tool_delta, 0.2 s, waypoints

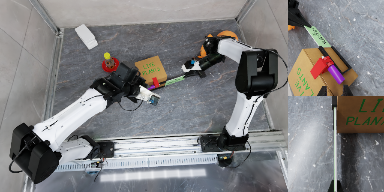R 205 747 375, -70 67 -25, -33 0 94, 3. L 3 645 264, 58 76 28, -38 56 -74, 19. Camera 804, -1 94 34, 100 2 0

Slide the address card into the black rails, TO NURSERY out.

R503499503500500500497 L500500500500500500501
